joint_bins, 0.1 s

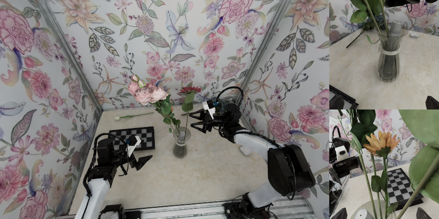R joints 10 93 57 37 -73 14, 356 -84 287, 15 99 0, 97 -14 -22, 80. L joints 0 53 34 -12 59 27, 250 161 221, 44 -86 -27, -89 -46 1, 95. Camera -78 71 832, 69 -2 -72, -7 -100 -3

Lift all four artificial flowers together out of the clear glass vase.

128 128 129 125 128 127 217 128 128 128 128 128 128 255
